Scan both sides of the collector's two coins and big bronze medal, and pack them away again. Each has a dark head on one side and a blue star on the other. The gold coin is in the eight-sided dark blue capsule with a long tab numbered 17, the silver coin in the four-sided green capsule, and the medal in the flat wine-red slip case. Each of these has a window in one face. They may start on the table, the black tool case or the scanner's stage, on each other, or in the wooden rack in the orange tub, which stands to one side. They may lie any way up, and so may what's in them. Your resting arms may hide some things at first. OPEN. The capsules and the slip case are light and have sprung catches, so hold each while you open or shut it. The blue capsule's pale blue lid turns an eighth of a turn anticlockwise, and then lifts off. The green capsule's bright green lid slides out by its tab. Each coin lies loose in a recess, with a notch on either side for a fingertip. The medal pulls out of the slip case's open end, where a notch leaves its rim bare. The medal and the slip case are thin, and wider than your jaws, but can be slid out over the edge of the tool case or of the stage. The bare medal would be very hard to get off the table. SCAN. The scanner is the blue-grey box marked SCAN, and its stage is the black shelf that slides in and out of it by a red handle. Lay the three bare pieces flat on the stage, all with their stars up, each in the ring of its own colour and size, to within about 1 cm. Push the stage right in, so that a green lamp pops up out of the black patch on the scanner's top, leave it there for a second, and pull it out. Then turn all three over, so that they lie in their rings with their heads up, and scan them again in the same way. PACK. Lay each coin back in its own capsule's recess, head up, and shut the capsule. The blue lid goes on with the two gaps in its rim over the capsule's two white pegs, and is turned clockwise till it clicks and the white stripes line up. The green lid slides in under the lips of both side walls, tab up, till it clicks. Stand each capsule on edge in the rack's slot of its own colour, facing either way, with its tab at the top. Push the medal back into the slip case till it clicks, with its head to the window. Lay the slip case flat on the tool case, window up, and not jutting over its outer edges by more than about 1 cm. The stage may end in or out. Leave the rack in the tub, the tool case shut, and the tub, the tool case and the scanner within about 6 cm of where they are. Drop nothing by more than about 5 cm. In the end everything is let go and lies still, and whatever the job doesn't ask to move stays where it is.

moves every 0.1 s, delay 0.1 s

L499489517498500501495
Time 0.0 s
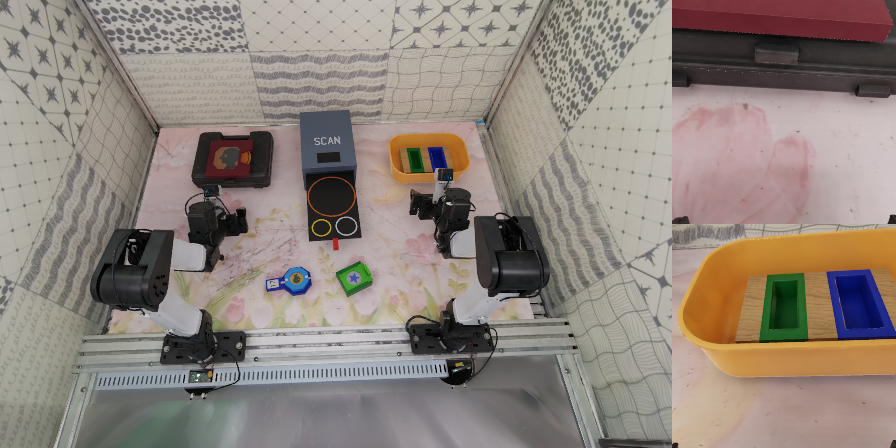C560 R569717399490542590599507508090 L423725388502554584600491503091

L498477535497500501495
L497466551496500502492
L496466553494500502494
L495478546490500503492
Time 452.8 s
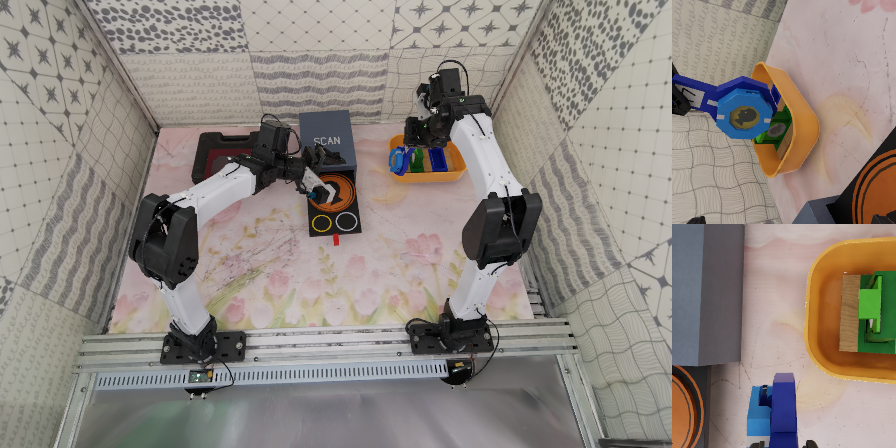C560 R552679413477585547597521511015 L502684390587545519466584459076

R540502531505502490490 L481523505478490511496
R541501533506502490490 L481525504477490512500
R539500532506502490490 L481524503478490511500
R541500533506502489490 L481522503478490511500
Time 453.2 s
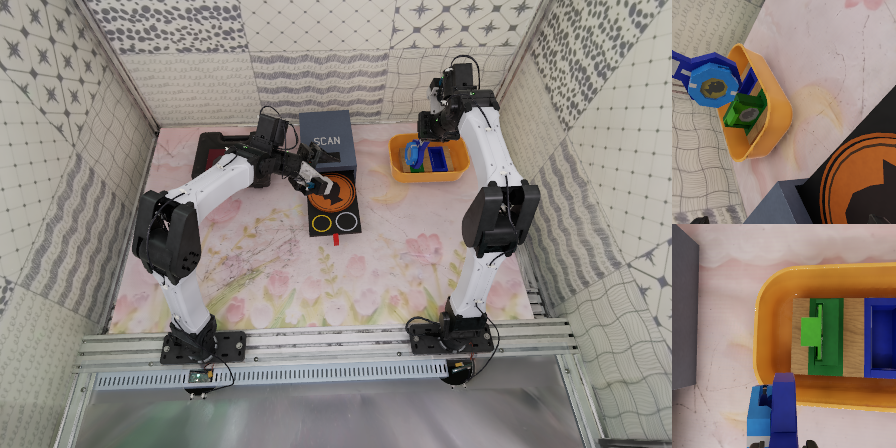C560 R563681421485585550599513508015 L498687392583553517464574443073

R542501533507503488490 L480522502477490511500
R541502533507503488490 L481521502478491511500
R541508531506502491490 L480522501477491512500
R541512532505501493490 L479523500477491512500
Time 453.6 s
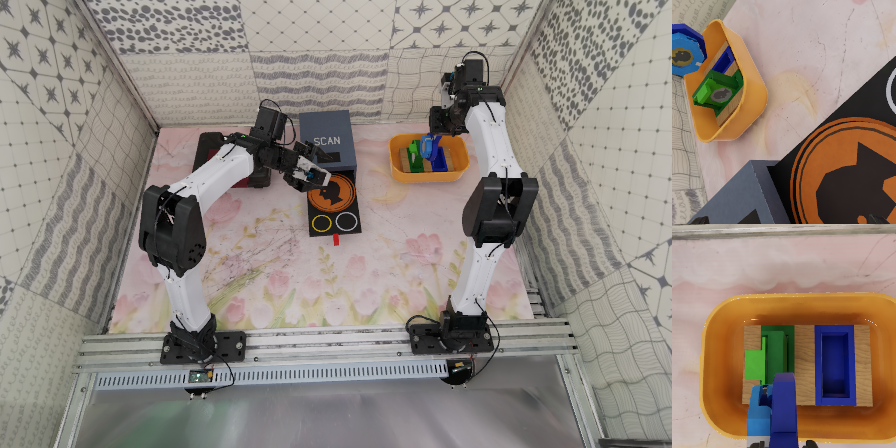C560 R573684429493585553600505506015 L494689394578561513464562430073

R538513531505501494490 L480522499478491512500
R531518527504500495490 L478523498476490512500
R522520521504499496490 L478522498475490512500
R515516517504499497490 L479520497478491511500
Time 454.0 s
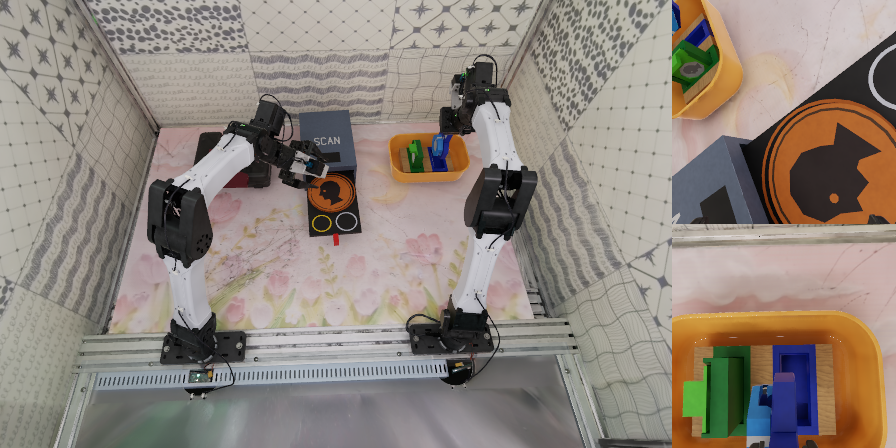C560 R582691436497584554600501504015 L491692397574567508466547418073

R510517513504499498490 L479520496478491511500
R508519510503499498490 L480520494478492511500
R507520508 L482518495480493511500
R507514508503499499490 L483518494482494510500
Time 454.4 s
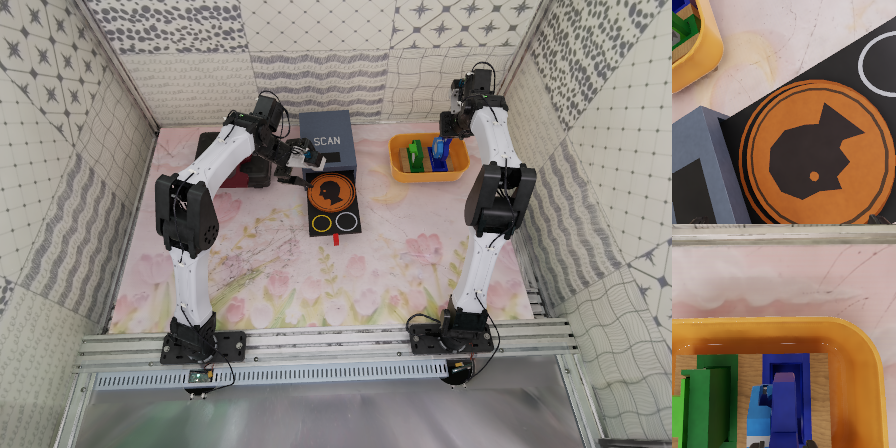C560 R583697437497584554600501505015 L487694399570572502469532411073

R507505509504499499490 L483517492482494510500
R507499509504500499490 L483516492482494509500
R506497508504500499490 L483515494483494509500
R506498506 L483516493483494509500
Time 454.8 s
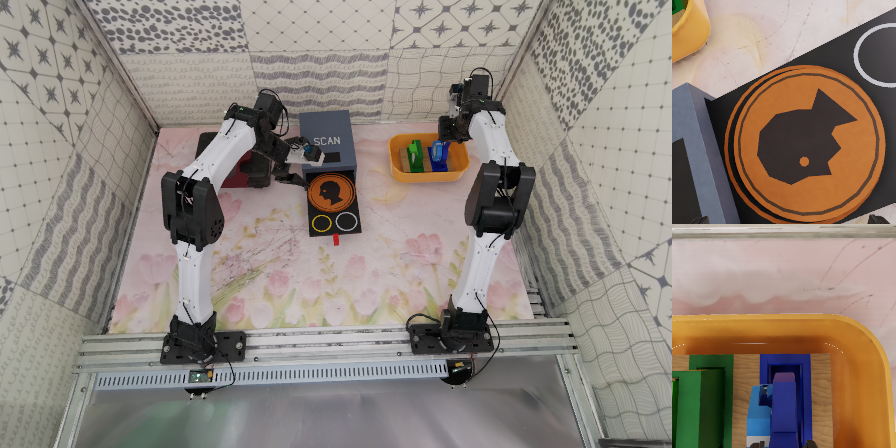C560 R583699438497584555600500505015 L485696400567574497472522407073

R506499506 L484516493483494509500
R506499505 L487514491486496508500
R505499504 L489512491489497507500
R503500503 L490510490491498506500
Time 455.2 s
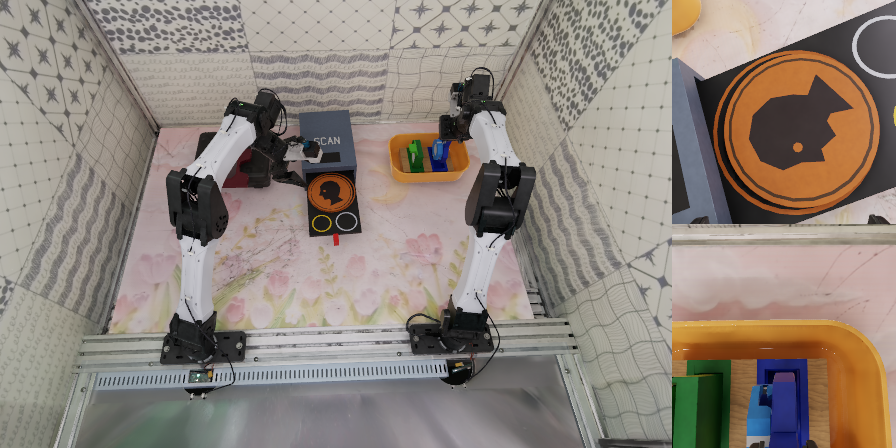C560 R584698438498583556600500504015 L483698400564576493474513404073

R501501502 L491509492492498505500
R499502501 L492509493493498505500
R499502501 L492510494493498505500
R499502500 L493509494494498504500
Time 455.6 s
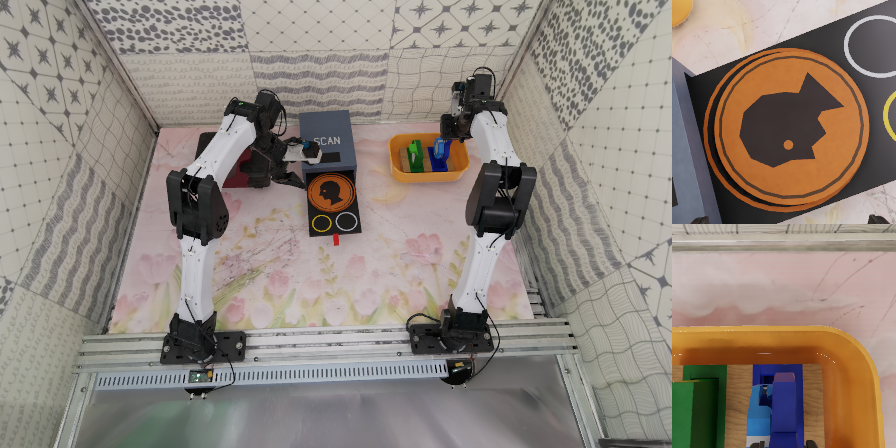C560 R584698439498582557600500505015 L482699399562578491475508404073

R499503500 L495506496496499503500
R500502500 L497502498
L499501498
hold
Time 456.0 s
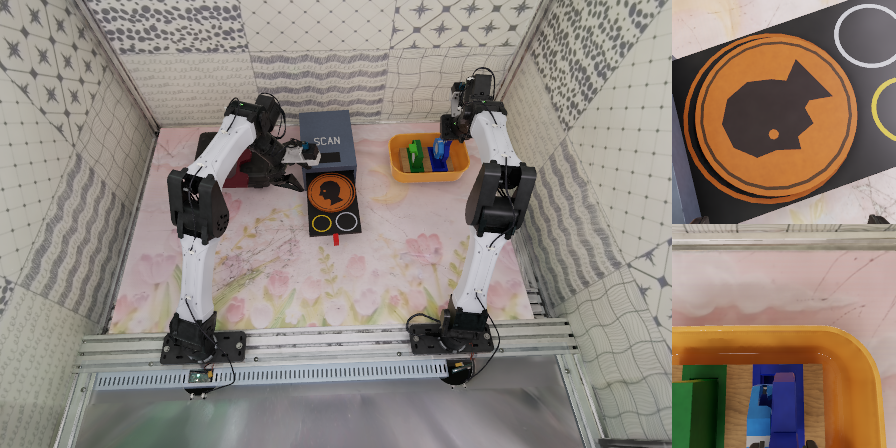C560 R584699439498582557600500505015 L480700398561579489476505403073

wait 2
R500502500
R500505500
R500508500
R500508500
R500509499
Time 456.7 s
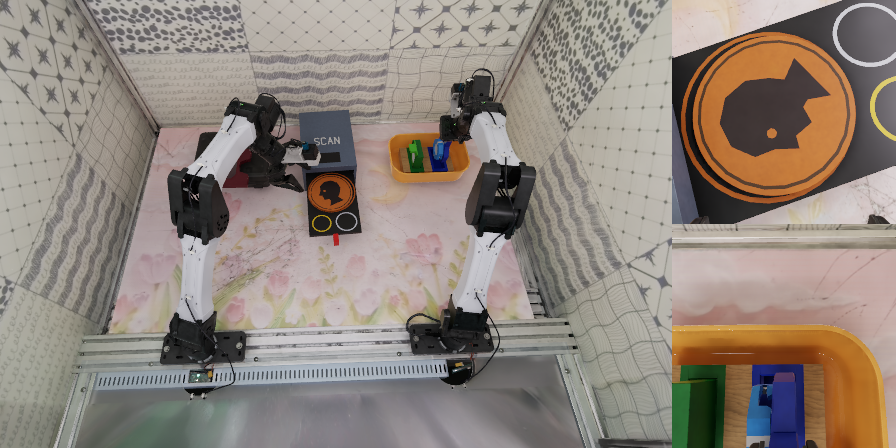C560 R584700439497583556600500505015 L480700398561579489476505403073

R500508500
R500510500
R500506501
R500505501
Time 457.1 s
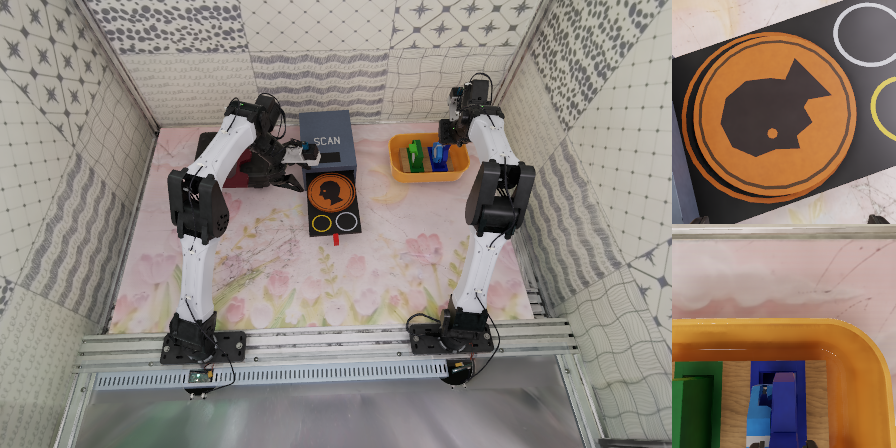C560 R584703439497583556600500505015 L480700398561579489476505403073

R500506502
R500509501
R500508500
R500508500
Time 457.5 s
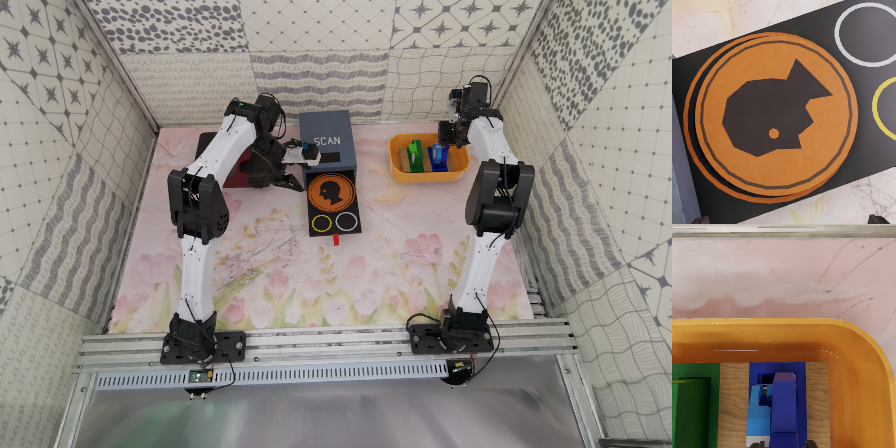C560 R584705439497583556600500505015 L481700398561579489476505403073

R500509501
R500510501
R500510500
R500509500
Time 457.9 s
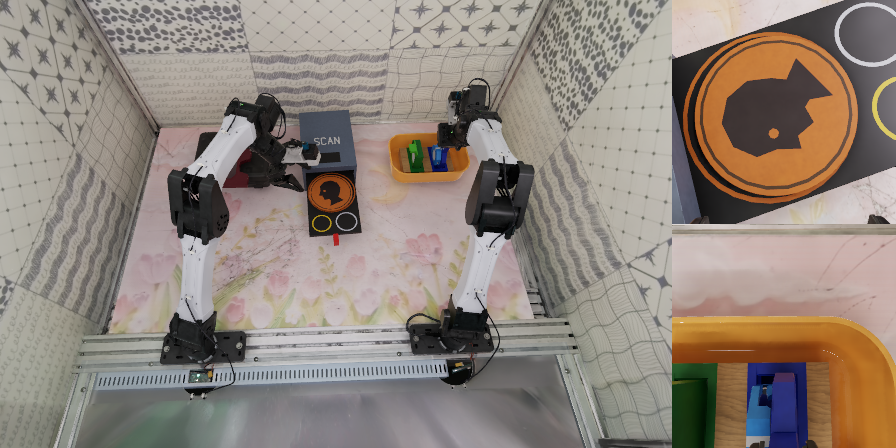C560 R584706439498582557600500505015 L481700398561579489476505403073

R499508499
R499508498
R499507498
R499507498
R499507498
R499507498
R499507498
R499507498
R499507498
R500500500500500500490
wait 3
R500500498
R500500496
R500501495
R500503494
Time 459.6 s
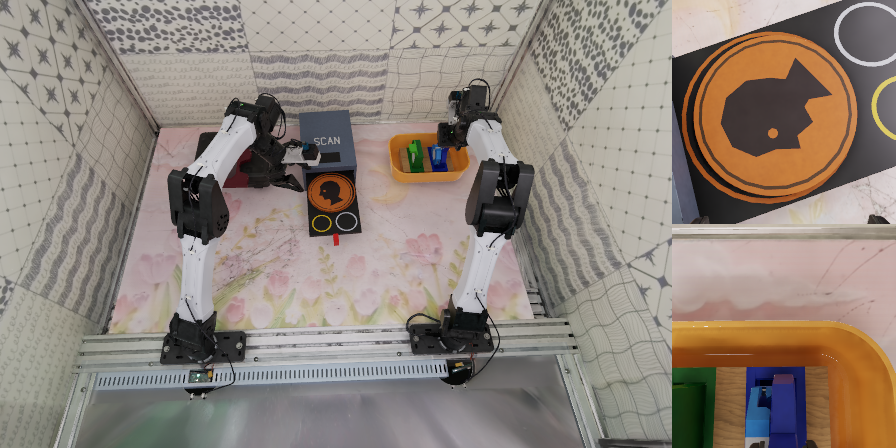C560 R585706440498581558600499505015 L480700398561579489476505403073

R500504495
R500506495
R500506495
R500506495
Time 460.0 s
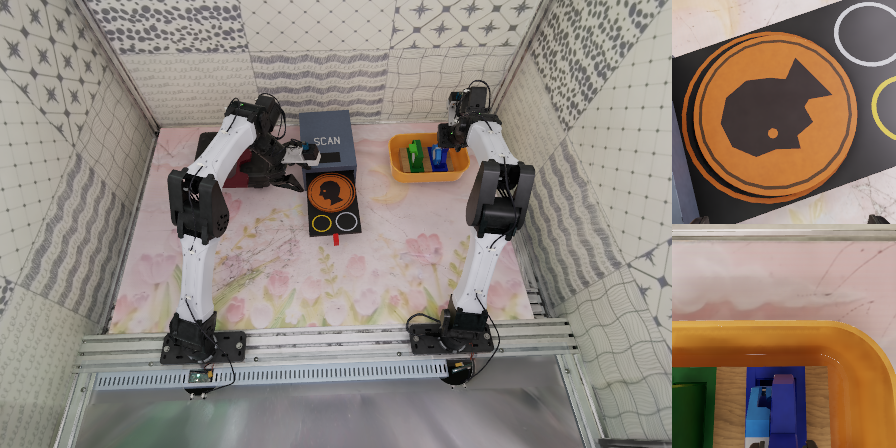C560 R585706439498581559600499505015 L480700398561579489476505403073

R500507495
R500507495
R500507495
R500507495
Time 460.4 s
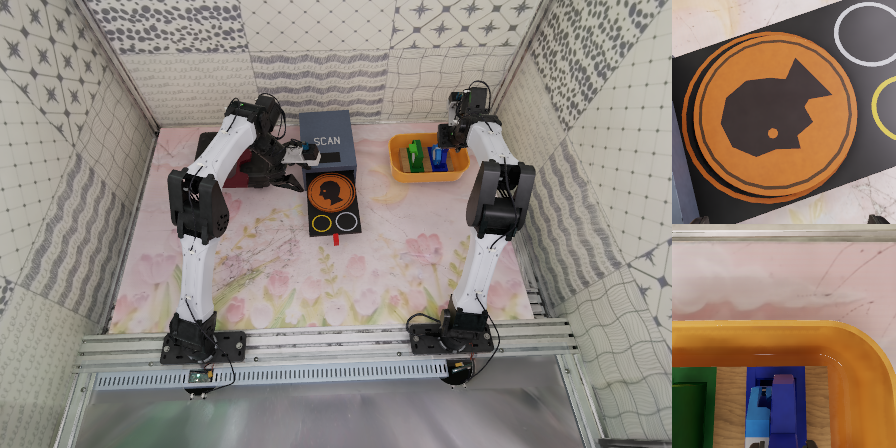C560 R585706439498580559600499505015 L480700398561579489476505403073

R500507496
R500507496
R500507496
R500507495
R500507496
R500507496
R500490495 L503486499499498493500
R500473495 L507471498498495486500
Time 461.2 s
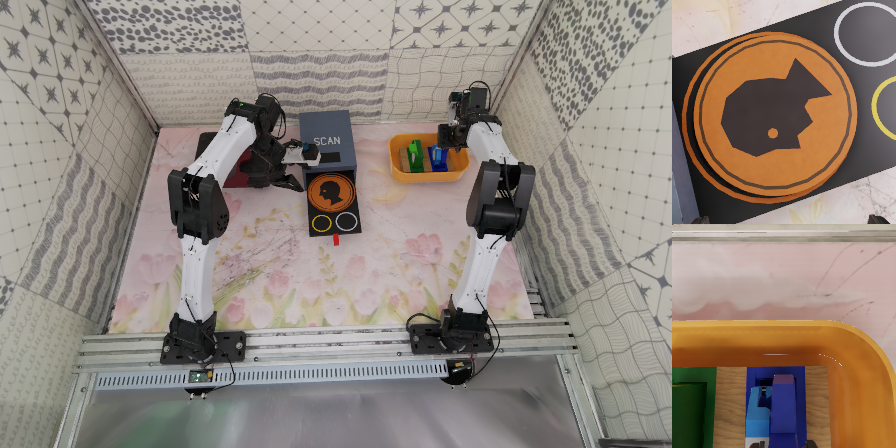C560 R584706439498581559600499505015 L481700397563577488476504403073

R498457489 L510458497498493480509
R497442485 L510446498499491477509
R492439468 L511439499500491475506
R487437451 L513439500500491474500
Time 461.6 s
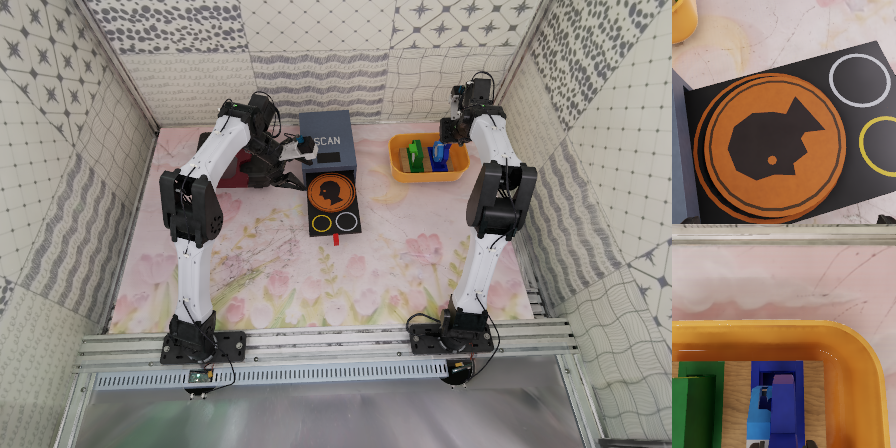C560 R584697435497583556600500505015 L483688396577563492485506401081

R489444456 L510456501500494481500
R485449461504500501490 L507472503500496488500
R479460467504501502490 L504485504501498493500
R471470463501501503490 L501491504501498496500
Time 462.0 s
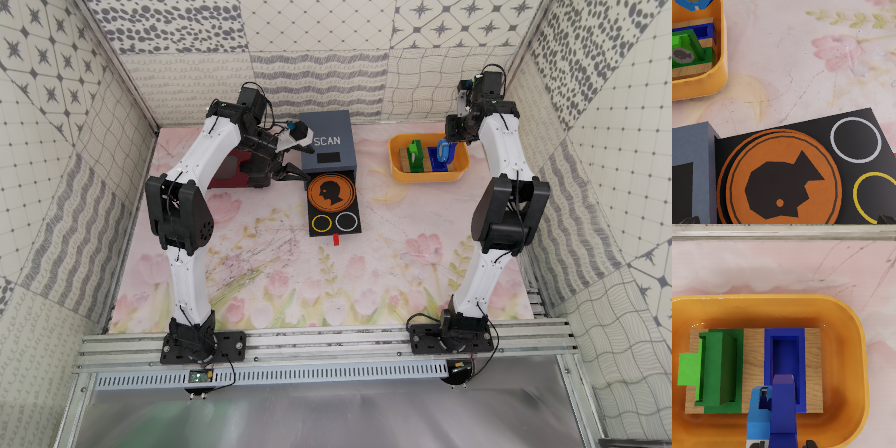C560 R582686425497582557600500505015 L485681395584554494489506401081

R477474472501501503490 L500493503501499497500
R474472477504503505490 L499491503502499498500
R471473479505505508490 L499491502
R462476476505505510490 L499492502
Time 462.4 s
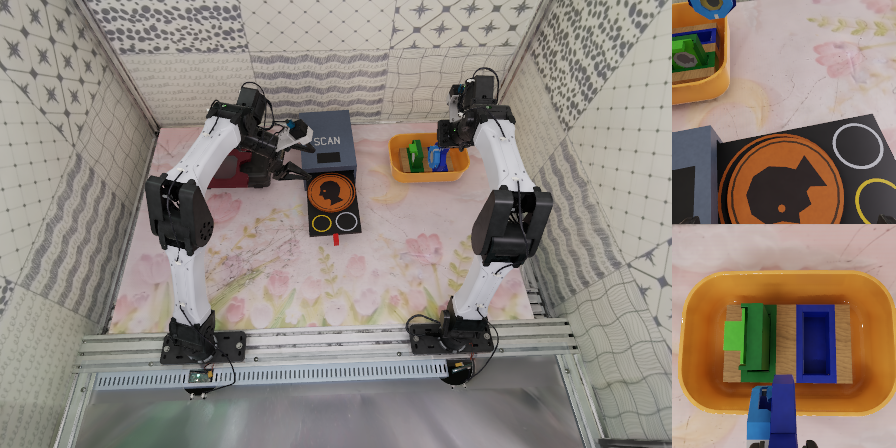C560 R574685417493583555600505505015 L486681396585553495490506401081

R469474484506504508490 L500493501
R469472487508505508490 L500495501
R468473488508506509490 L500497501
R461475485508506511490
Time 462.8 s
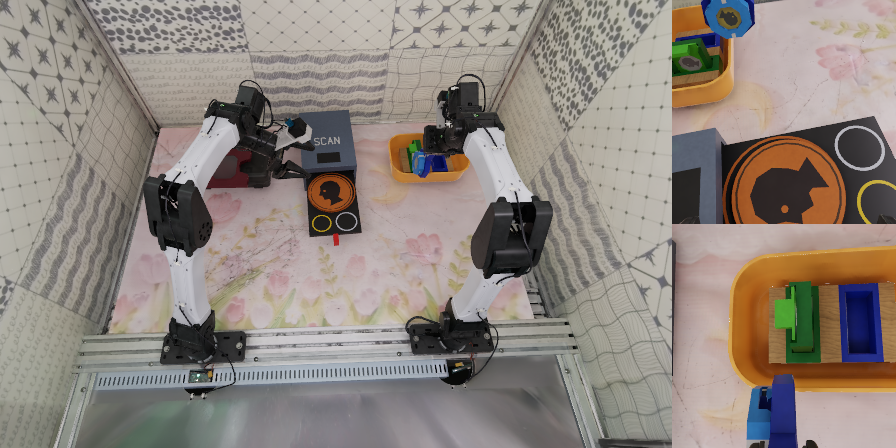C560 R563684412488582556599512503015 L485679396585552496491507401081

R469475489507505509490
R470474490508505509490
R470473490509506509490
R464475487509507511490
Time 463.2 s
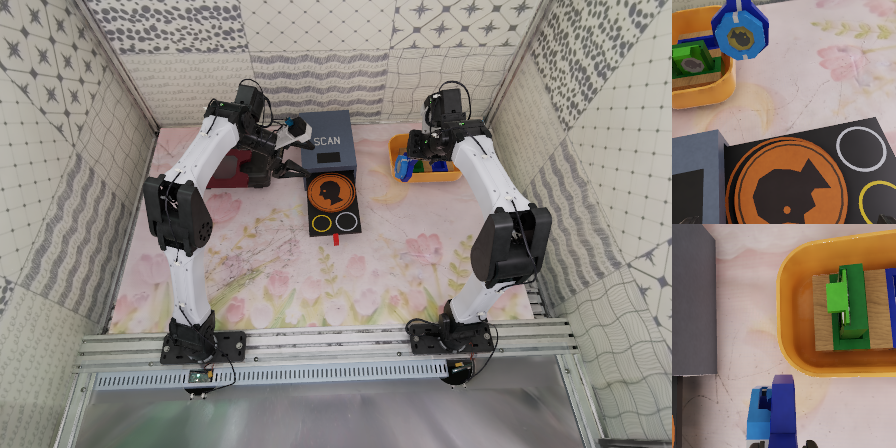C560 R552683407482581557598520502015 L485679396585552496491508401081

R471474490508505509490
R471472491509506510490
R470472492509507510490
R464473488509508511490
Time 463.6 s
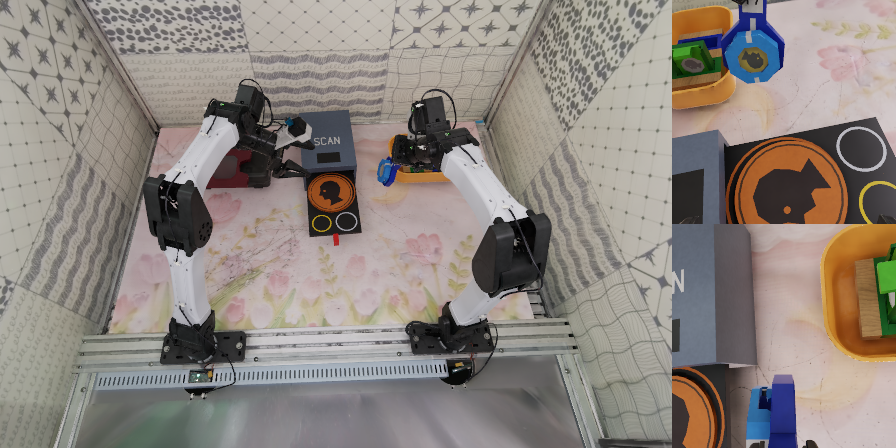C560 R541683403478578558596528500015 L485679396585552496491508401081

R472473491508506509490
R473473492509507510490
R473472493509508511490
R470473491509508511490
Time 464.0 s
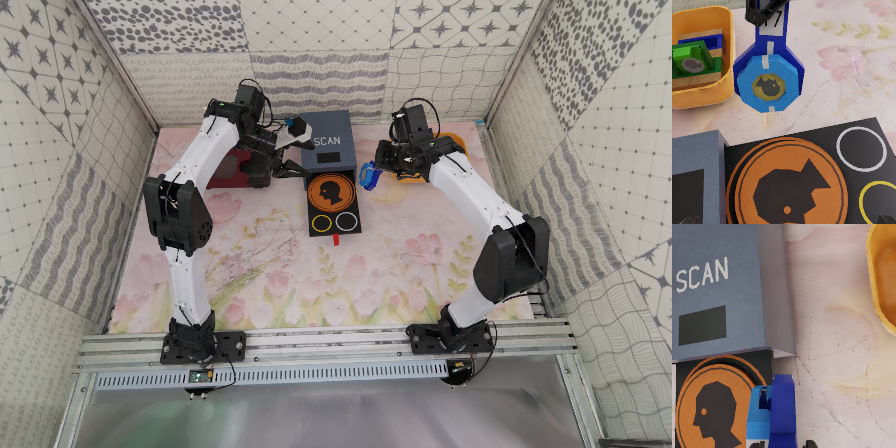C560 R530682399473576559594534498015 L485679396585552496491508401081

R473472492509506510490
R478471495509507510490
R484472497509508509490
R486472498509508509490
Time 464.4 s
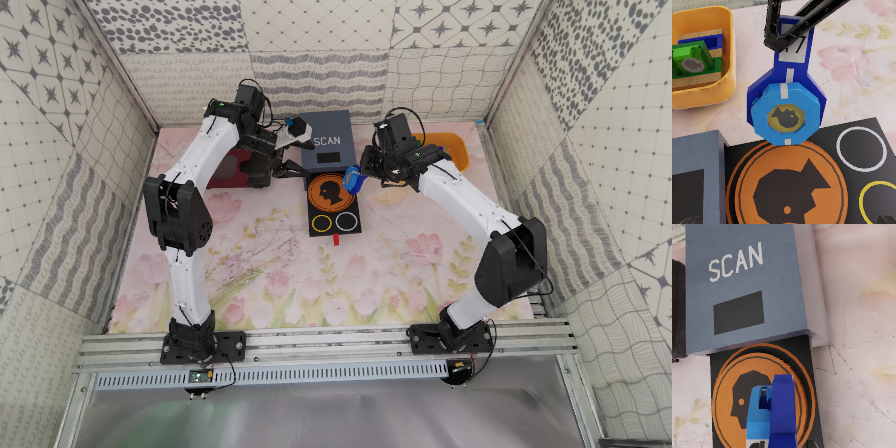C560 R520682395469574560591541497015 L485679396585552496491508401081

R486472497508506508490
R490472498508506508490
R493471499509506507490
R494472500509505506490
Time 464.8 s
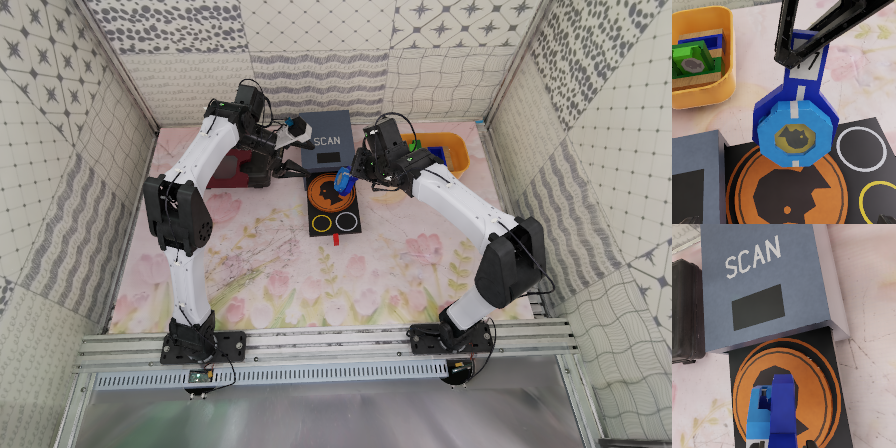C560 R515682393467572561589544496015 L485679396585552496491508401081

R494472499508505506490
R494472500508504506490
R494472500508505506490
R496473501508504506490
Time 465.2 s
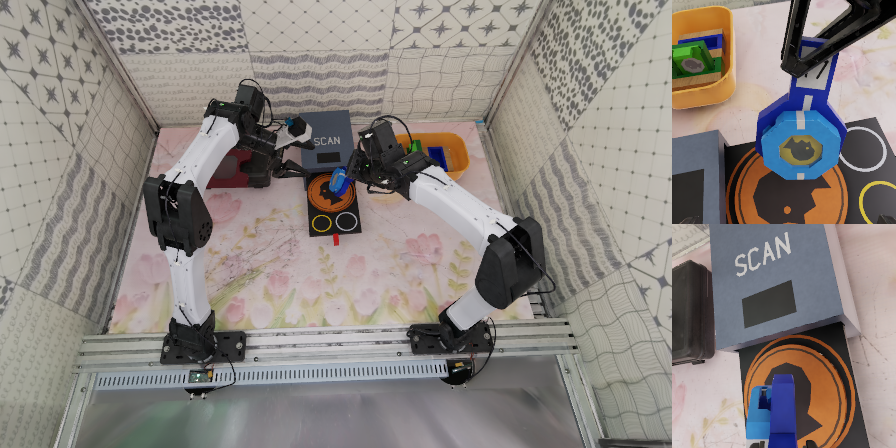C560 R513682392466571562589546495015 L485679396585552496491508401081

R499474502508504505490
R502474502508504504490
R503475502507504504490
R503475502507504504490
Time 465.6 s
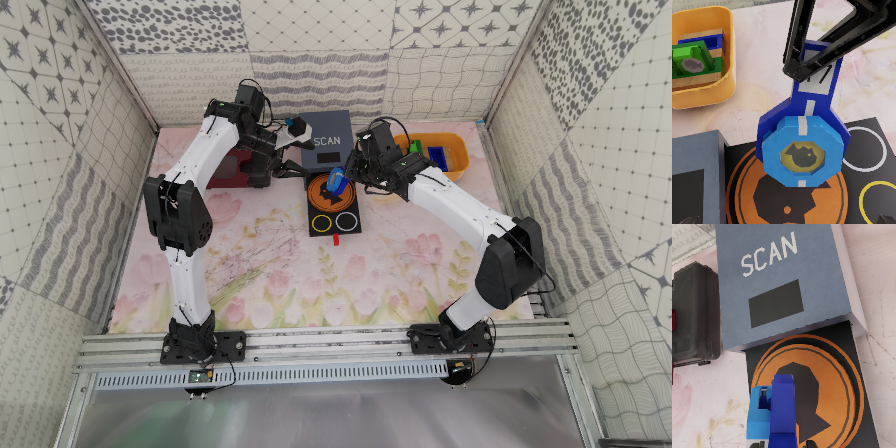C560 R512681392466570563588547495015 L485679396585552496491508401081

R502475502507503504490
R502476502507503503490
R500482502505502502490
R500489502503501501490
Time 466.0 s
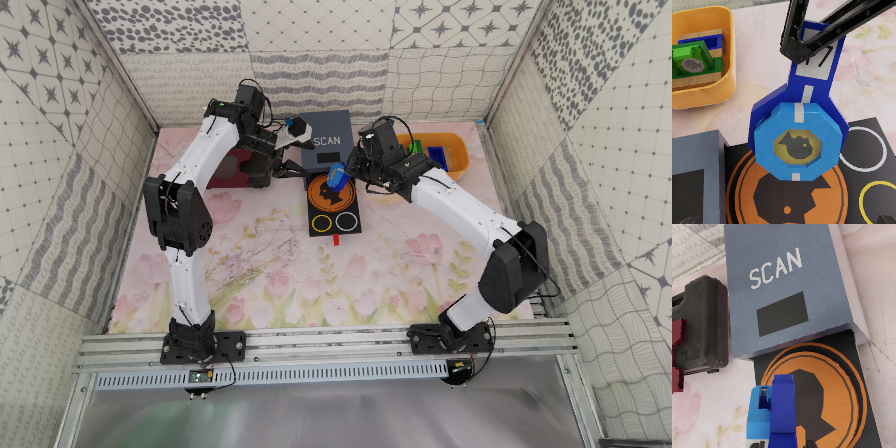C560 R513676392466566567587550495015 L485679396585552496491508401081

R499495502
R499496502
R499496502
R499497501
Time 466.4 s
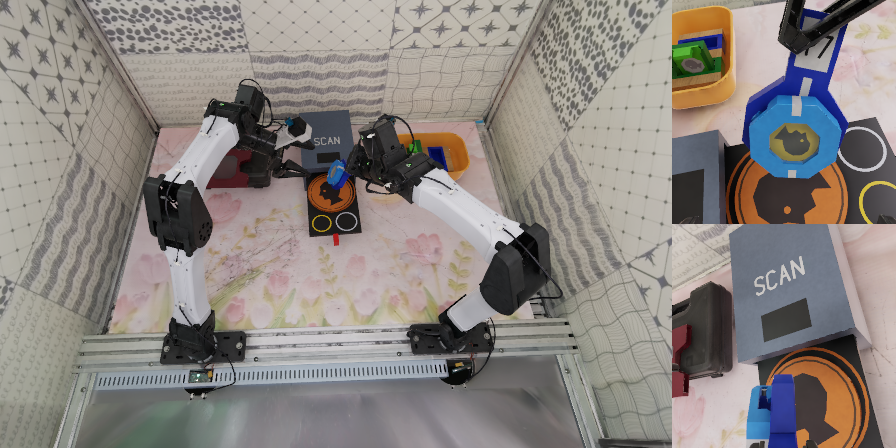C560 R513675392466565568586550495015 L485679396585552496491508401081

hold
R500502500
R500503500
R500503500
R500503500
R500503500
R500503500
R500503500
R500502500
R500503500
R500502500
R499502500
R500502500 L513505495499501499500
R500502500 L527509490499503499500
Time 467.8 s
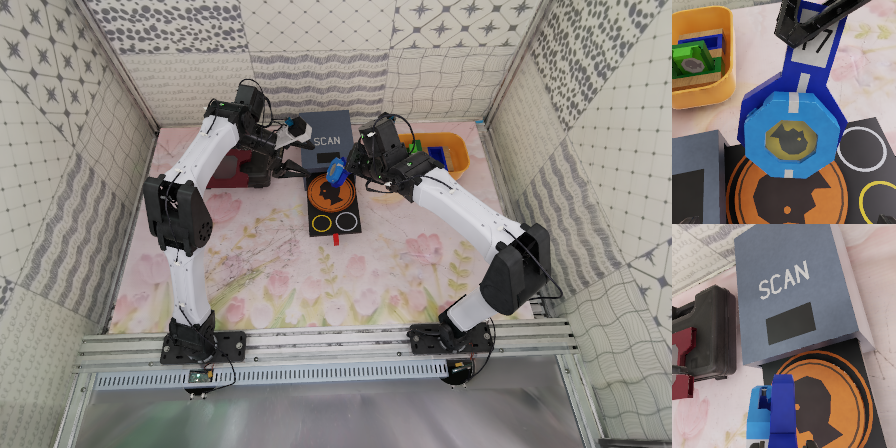C560 R512674392466565568586551495015 L486679396585552496491508401081

R500502500 L534514489499503499500
R499502500 L537515488499503499500
R499502500 L530514493
L523513499
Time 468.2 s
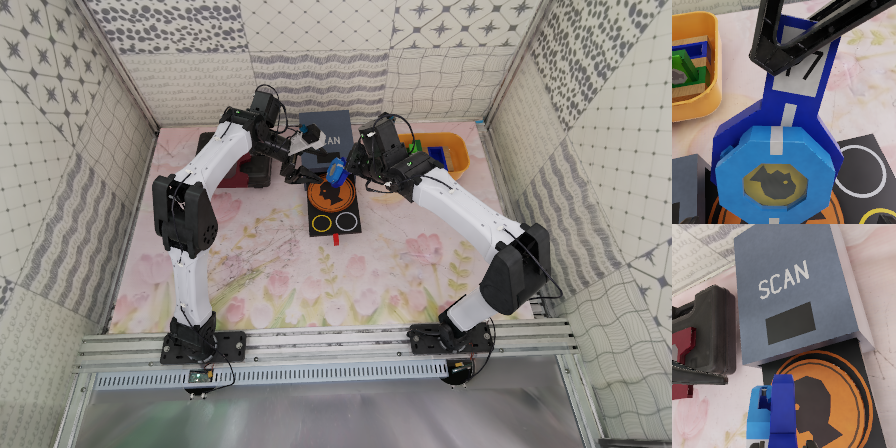C560 R512675392466565568586550495015 L496683393585551492487506401081

L518514502500498500500
L516516502
L513517502
L513517499498500501500
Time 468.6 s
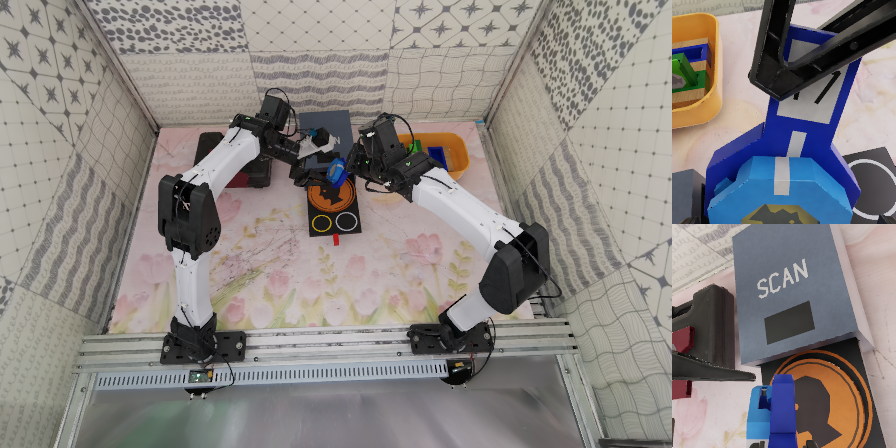C560 R512675392466565568586550495015 L499686394586551494489507401081

L511514499
L507514500
L506514500
L502508501499500500500
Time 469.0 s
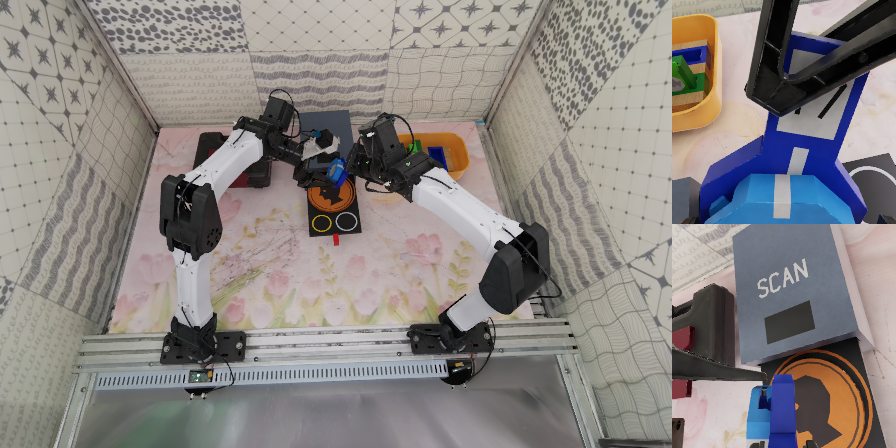C560 R512675392466565568586550495015 L501686394586551494489507401081

L499502502499499499500
L500503501
L502503500
L502503499
L502503499
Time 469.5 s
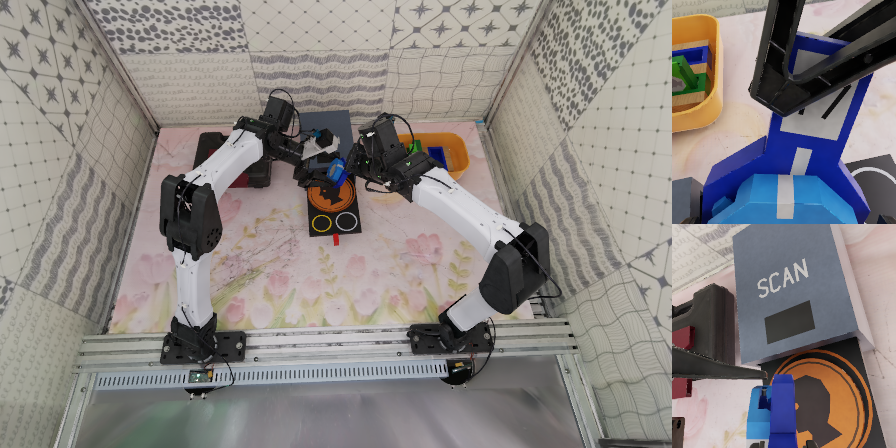C560 R512675392466565568586550495015 L501686394586551494489507401081

L502503499
L502503499
L501503499
L501503498
L501502498
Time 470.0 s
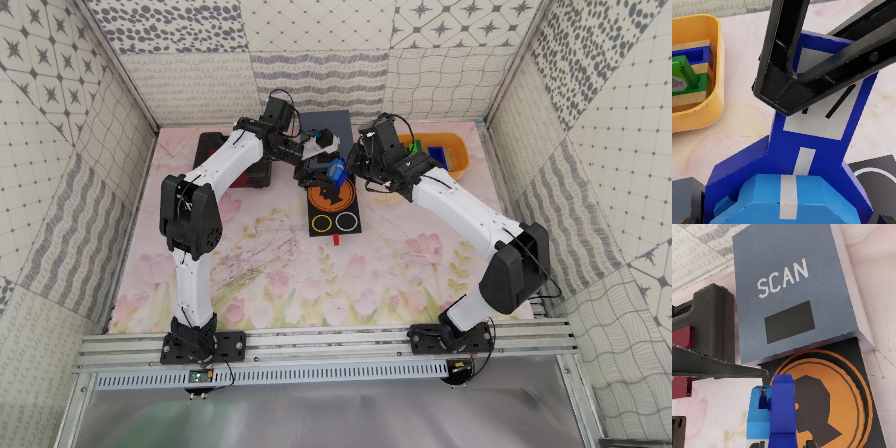C560 R512675392466565568586550495015 L501686394586551494490507401081

L501501498
hold
hold
L500499499500501500470
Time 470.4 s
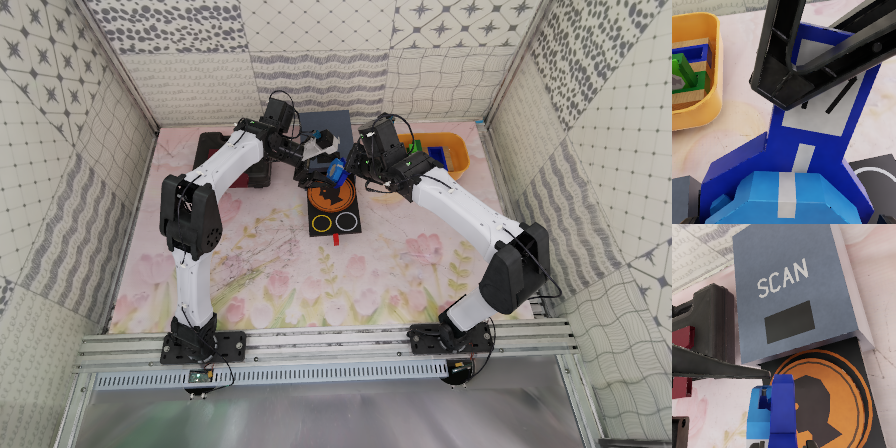C560 R512675392466565568586550495015 L501687394586550494490506401081

L500499499500500500470
L500500499500500500484
L500500499500500500490
L500499500500500500490
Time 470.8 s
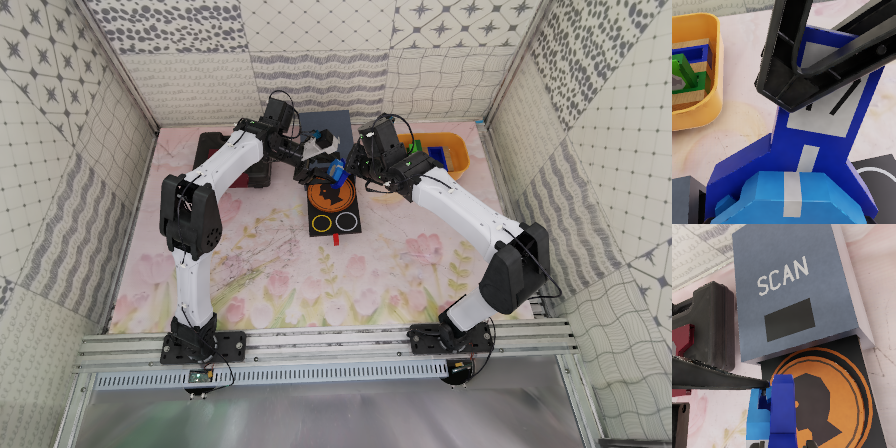C560 R512675392465566567586550495015 L501687394586550494489507401062

L500499500500500500490
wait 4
L500499500504503499490
L500499500508505499490
L500499500512507499490
L500499500514508498490
L500499500515509498490
L500499500516509498490
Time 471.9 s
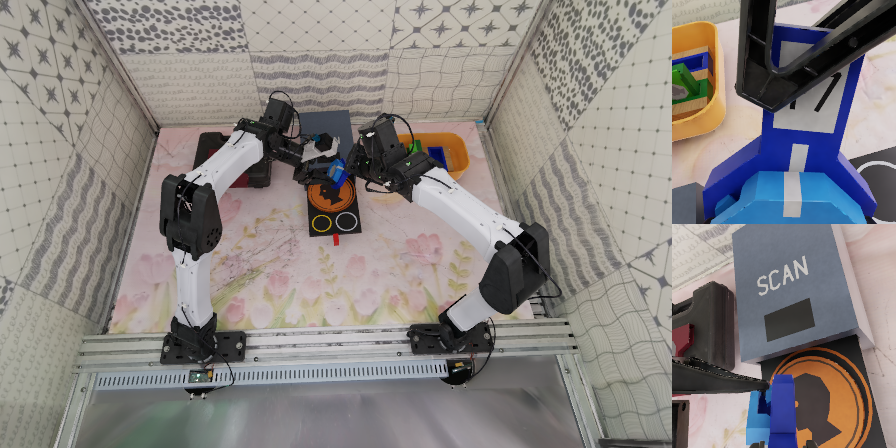C560 R512675392466566567586550495015 L501687394586550494483517403062

L500499500516509498490
L501499500516509498490
L501499500514508499490
L500500500513508499490
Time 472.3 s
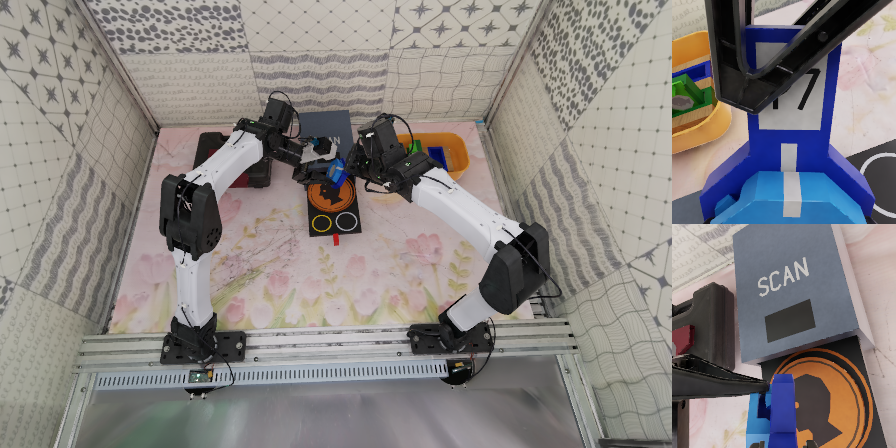C560 R512675392466565568587550496015 L500687394586550494480524405062

L500500500512506499490
L501500500511506499490
L501500500510506499490
L501500500510506499490
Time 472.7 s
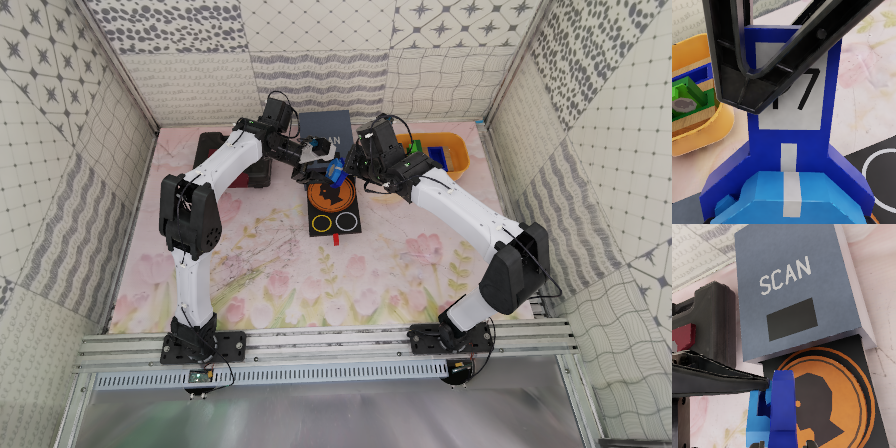C560 R511675392465565567586550496015 L500686394587550494479526406062

L501500499510505499490
L502500499509505500490
L502500499507504500490
R502500501 L502500498506503500490
